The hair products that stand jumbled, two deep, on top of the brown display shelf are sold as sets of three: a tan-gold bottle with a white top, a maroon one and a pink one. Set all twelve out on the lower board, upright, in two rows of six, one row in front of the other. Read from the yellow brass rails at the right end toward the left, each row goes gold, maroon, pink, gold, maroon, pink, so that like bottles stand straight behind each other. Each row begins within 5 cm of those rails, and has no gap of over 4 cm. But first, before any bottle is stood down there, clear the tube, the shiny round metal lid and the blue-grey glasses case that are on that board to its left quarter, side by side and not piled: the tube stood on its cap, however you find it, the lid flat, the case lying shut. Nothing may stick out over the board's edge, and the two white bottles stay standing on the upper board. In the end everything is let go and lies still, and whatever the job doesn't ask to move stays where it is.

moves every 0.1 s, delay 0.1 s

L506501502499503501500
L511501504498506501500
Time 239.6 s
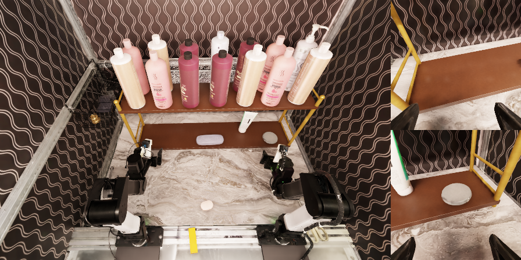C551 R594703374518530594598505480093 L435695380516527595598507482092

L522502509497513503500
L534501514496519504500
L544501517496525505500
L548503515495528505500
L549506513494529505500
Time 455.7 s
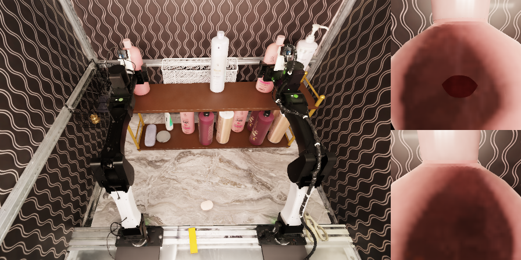C551 R577606435497497600600499503092 L425606433499498600600499501091

L500503501
L500503501
L500503501
L500503501
L500503501
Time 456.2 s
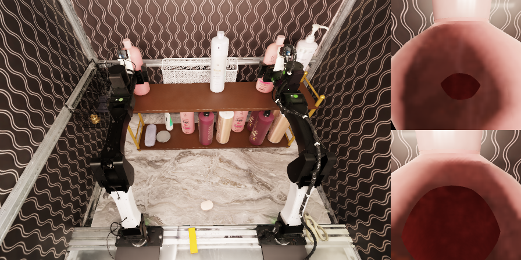C551 R577607435497498600600499503092 L424606433499498600600499501091

L500503500
L500502500
hold
L500497499
L500497499
R500499499500500500460 L500497499501500500460
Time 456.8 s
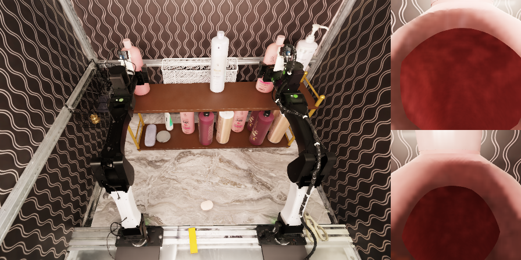C551 R577607435497498600600499503092 L424607433498499600600499502091

R500499499500500500460 L500497499501500500460
R500499499500500500460 L499497499501500500460
R500499499500500500460 L499497499501500499460
R500499499500500500460 L500498499501500499460
R500492496 L500490496
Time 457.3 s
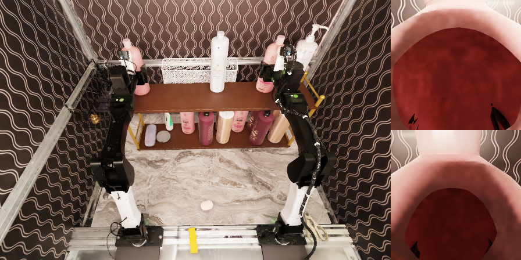C551 R577607435497498600600499503078 L425607433499499600600500501079

R500484493 L500482493
R500477490 L500475490
R500470486 L501468486
R500470486504500500490 L501468486
R500471487506500500490 L501468487504501500490
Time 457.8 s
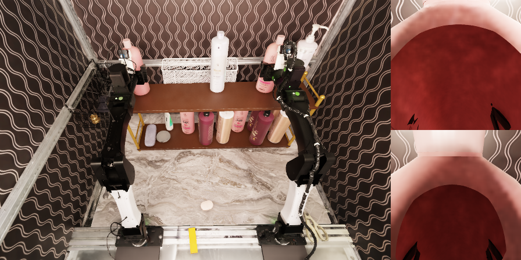C551 R577607435497504600600499503078 L425607433499503600600500501079

R500470488508500500490 L502468488506501500490
R500470489508500500490 L502468489507501500490
R500470489508500500490 L502468489508500500490
R500470489508500500490 L502468489508500500490
R500471490508500500490 L501469489508500500490
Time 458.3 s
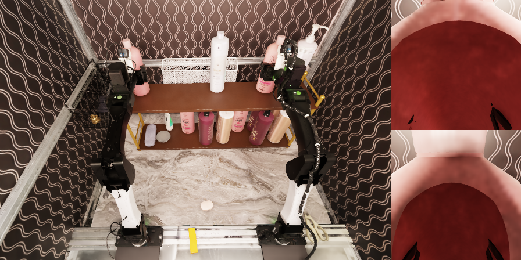C551 R577607434497506600600499503078 L425607432498506600600499502079

R500471490508500500490 L500469490508500500490
R499471491509500500490 L501469491509501500490
R500472491509500500490 L501470492509501500490
R500472492509500500490 L501471493510500500490
R500473492509500500490 L501471494510500500490
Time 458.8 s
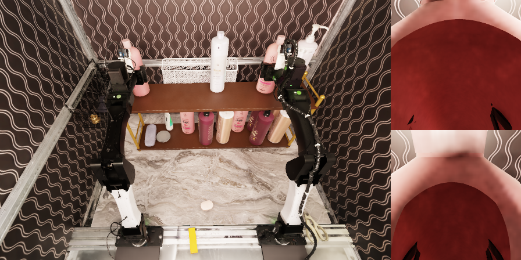C551 R577607434497506600600499503078 L425607431498508600600499502079

R500473492509500500490 L501472494510500501490
R500474492509500500490 L501472494510500501490
R501474492508500500490 L501474494509500501490
R500476493508500500490 L501476494508500501490
R500479493507500501490 L500479494507500501490
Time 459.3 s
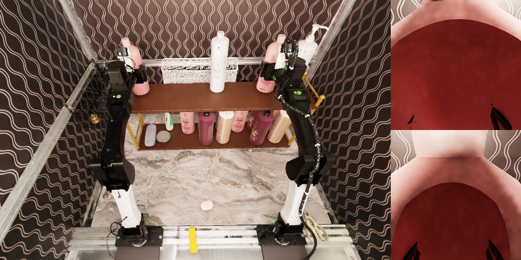C551 R577606434497505600600499503078 L425605431498505600600499502079

R500481493506500501490 L500484495506500500490
R501483494505500500490 L500488496504500500490
R501487496504500500490 L501490496503500500490
R500493500503500500490 L500491496
R499497502 L500491496
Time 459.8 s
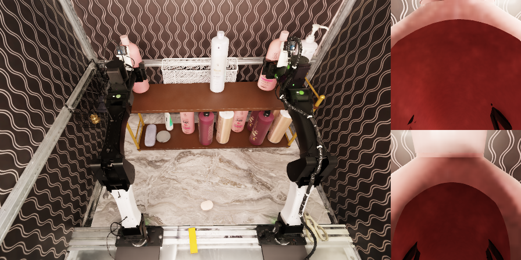C551 R577601432497501600600499503078 L425603431498502600600499502079

R499499503 L500492497
R500499503 L500493498
R501499503 L500496499
R500499503
R500499503
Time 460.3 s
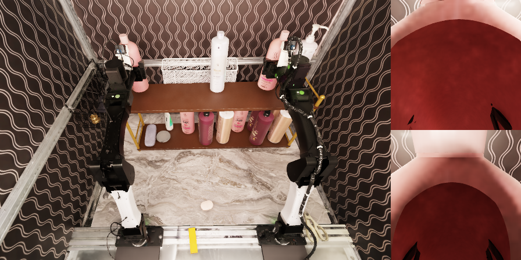C551 R577601431497500600600499503078 L425601430498501600600499502079

R499499503
R500499503
R500499503
R500500503
R500500503
R500501503
R500501503
R500501493 L500499489
R500501482 L500499477
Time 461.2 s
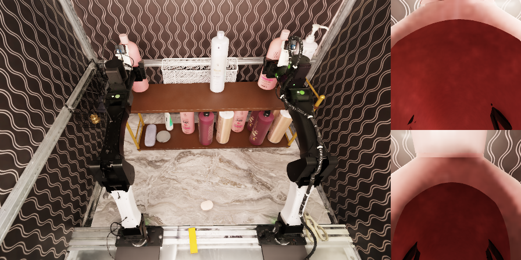C551 R577600431497500600600499503078 L425601430498501600600499502079

R500501469 L501499464
R501495455 L501497456
R501480446505500500490 L500494454503500500490
R502474454507501501490 L499497469503501500490
R501477457507501501490 L499502473
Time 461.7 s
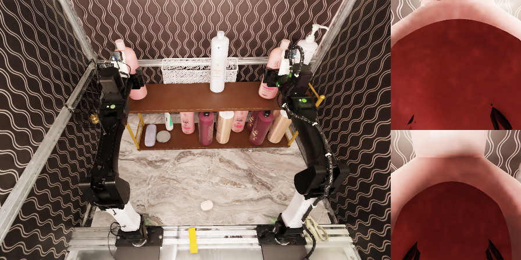C551 R578605421497505600600499503078 L426598413498501600600499502079

R501484459506500500490 L498510474
R500496456 L497522471497500500490
R499501465 L497524479495500500490
R499500464 L498520478496500500490
R499499462 L498518475496501500490
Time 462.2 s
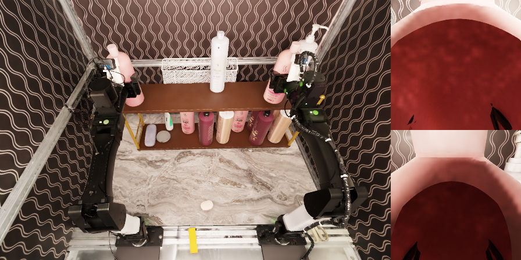C551 R578599406497499600600499503078 L426594398498496600600499502079

R498503457 L498523470495501500490
R498502465 L498523479494501500490
R497505464 L501529480493501499490
R497511463 L504538481492501499490
R497520461496500500490 L505549480489501499490
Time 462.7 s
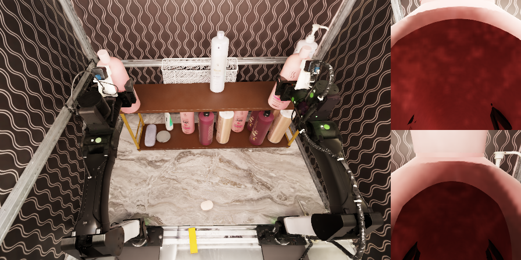C551 R579595389496494600600499504078 L427591379498490599600500501079

R497521473495501500490 L504546492489501499490
R495531481495501500490 L509551503490501499490
R493543488494501500490 L516559513490502500490
R491556490493500500490 L521572518489503500490
R493547496494500500490 L514563521489502500490
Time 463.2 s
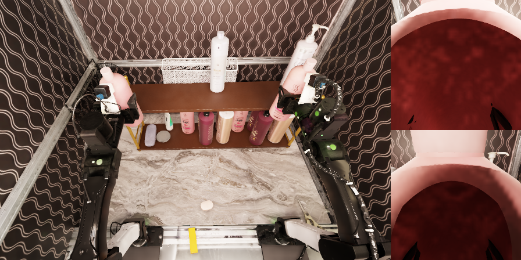C551 R577602377495496600600499505078 L433601370503492600600499497079

R493542501497500500490 L512557521492500500490
R493536504 L513549519496499500490
R491539503 L517550517498499500490
R492532503 L514542515
R492532504 L515543515498500501490
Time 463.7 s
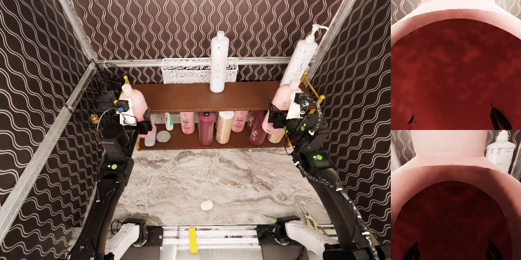C551 R574618377494501600600499506078 L439617373507498600600499493079

R492531504 L515543515498500501490
R491535503503501500490 L518548515
R493530502 L515544514
R494531502 L516546514497500502490
R493531502503501500490 L516548515498500502490
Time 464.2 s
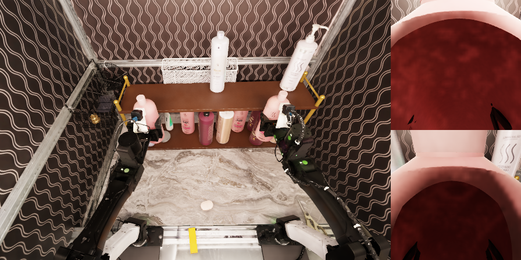C551 R570632379494502600600499506078 L448629374511498599599498489079

R491537503504501500490 L519554516
R492532503 L517552516496500502490
R492535504501500500490 L518555516495500503490
R492538506 L519554515496500502490
R490544506 L521556514497500502490
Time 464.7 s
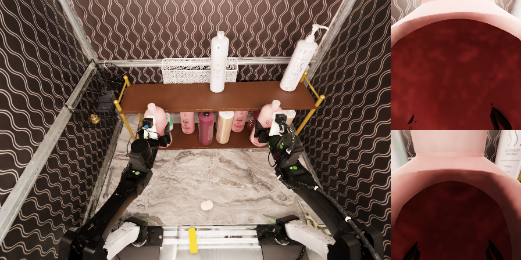C551 R567642379493499600600499507078 L454641376513497599599498487079

R491541505 L518551512496500502490
R491544504 L517553510496501503490
R492542503 L517552509497500503490
R491543503 L519556509498500502490
R492537502501500500490 L517551507497500503490
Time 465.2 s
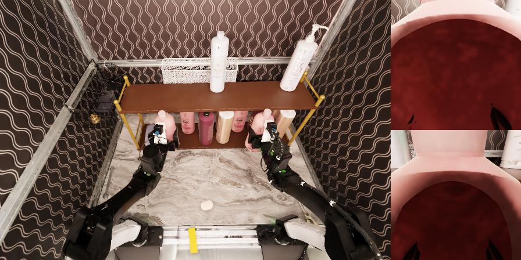C551 R563657381492500600600499508078 L463654379516497599599498484079

R493537501 L516552506496501503490
R494532499 L513547505497500503490
R494530499 L512544505498500502490
R494530498 L512545503497500503490
R496527497 L509544501496500503490
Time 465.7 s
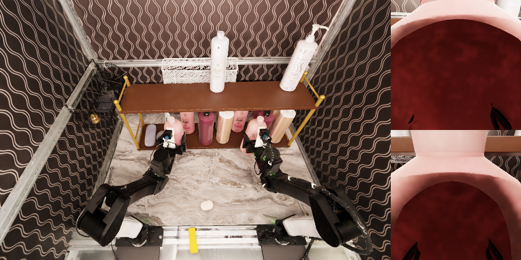C551 R560668383492500600600499508078 L469663381519497598598498481079

R498520496 L505538500496499504490
R499518495 L502536499496499504490
R499519494 L502536499495499504490
R499523494 L502539499494499504490
R498527494497500498490 L503542499493500505490
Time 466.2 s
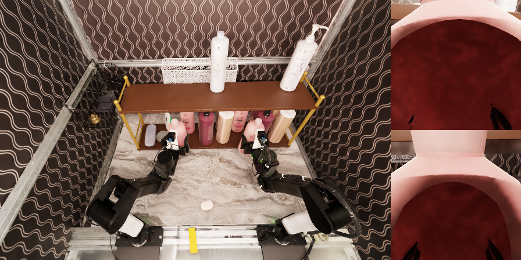C551 R559670384492496600600500508078 L472666381519494598598497481079

R498528494496500498490 L503544499493500505490
R498527494496500498490 L503544499493500506490
R498525494496500498490 L503542498492500506490
R499522494496500498490 L501539497492500506490
R500520493496500498490 L499536497493500505490
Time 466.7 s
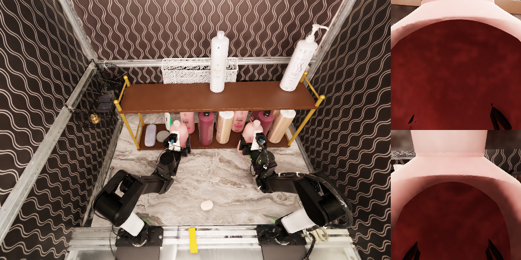C551 R558674384492496600600500508078 L474669382520494598598497480079

R501519493496500498490 L498536497493499505490
R501520493496500498490 L498537497492499506490
R501520493496500498490 L498538497492499506490
R500519494496500498490 L499536498492500506490
R500512496497500498490 L499525499494500505490
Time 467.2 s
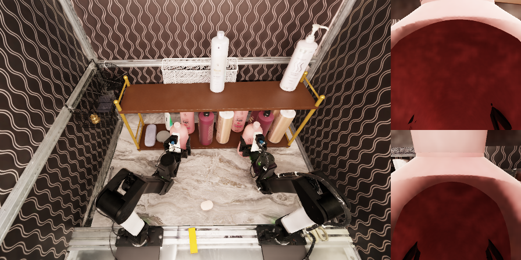C551 R558676383492498600600499508078 L474674381520497598598498480079

R500503498 L500509499498500502490
R500497500 L500498500
R500496500 L500496500
R500496500 L500496500
R500496500 L500496500
R500496500 L500496500
R500496500 L500496500
R500496500 L500497500
R500496500 L500497500
R500496500 L500497500
R500496500 L500497500
R499496511 L502496511
R499495522 L505496522
R498495536502500501490 L508495535502500499490
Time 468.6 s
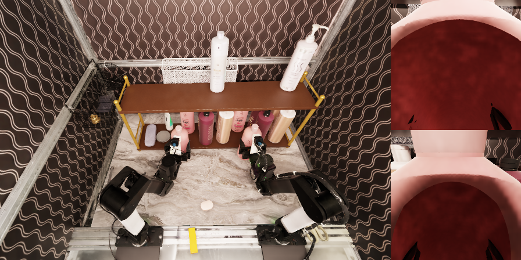C551 R558679383492501600600498508078 L474679382520501598598500480079

R497494545 L510497544502500499490
R498496548 L510501548
R498497547 L510503547
R498500536 L509503535
R498505532 L509507530498503501490
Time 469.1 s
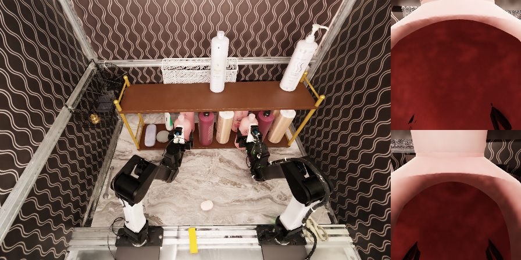C551 R557677400493497600600499507078 L477676399517497598598499483079

R498509528 L508510527498503502490
R498511529 L508513529497502502490
R499509527 L507514526496502502490
R500511519 L505515519497502502490
R501511513 L503515513497502502490
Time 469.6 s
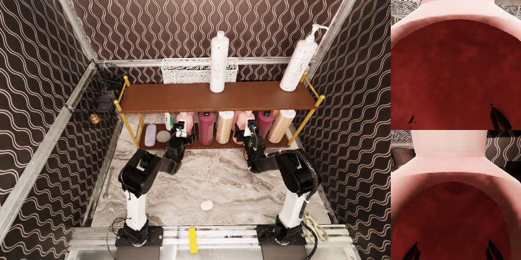C551 R556680408492498600600498508078 L479679407519497598598499481079

R501511509 L502515510
R501509509 L502514508
R501506508 L502511508
R502502508504499501490 L502509508
R502499509505499502490 L501505509
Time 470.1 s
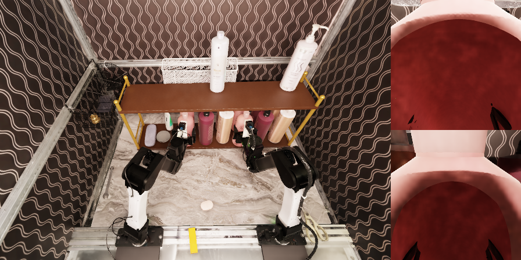C551 R555686409492502600600498508078 L480685407519502598598501481079

R502498508504499501490 L501500508503501499490
R502499507 L501498507
R502499506 L501499506
R502499506 L501499506
R502499506 L501499506
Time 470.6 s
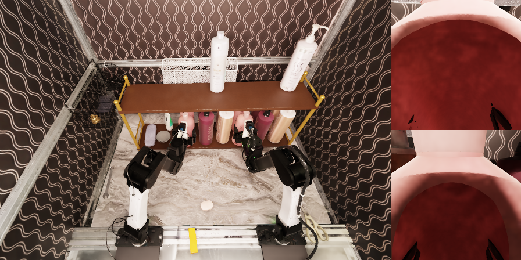C551 R555685410492499600600498508078 L480685408519501598598500481079

R502499506 L501499506
R502499505 L500499505
R502500503 L500499503
R501500501
hold
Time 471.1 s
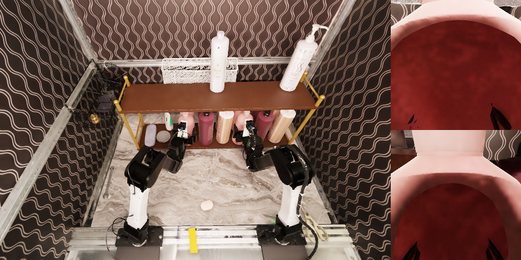C551 R556685411491499600600498509078 L480685409520500598598500480079

hold
hold
R500500500500500501515 L500500500500500499514
R500500500500500501515 L499500500500499499514
R500500500500500501514 L500500500500500499513
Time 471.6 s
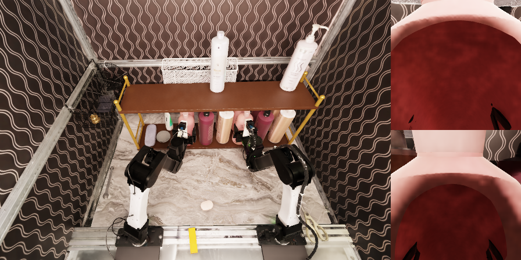C551 R556682411491494599600499509085 L480682410520495598598499480085

R501524497490500498500 L498524498491499504500
R501544497483501496500 L498548497483499508500
R501547498481501495500 L498552498481499508500
R502546489482501495500 L497550490482499508500
R502541481484501496500 L496543482484500507500
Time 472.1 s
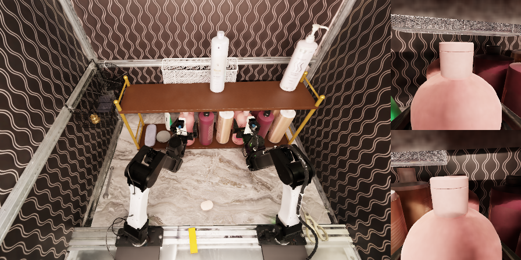C551 R555676411491485598600501510092 L480675409520485597598497480091

R502534469487501497500 L495536470487500506500
R502524463490501497500 L494525463490500504500
R500517466493500498500 L496516465493499503500
R495508465493498498500 L501508465493501503500
R494504464491497498500 L504503464492502503500
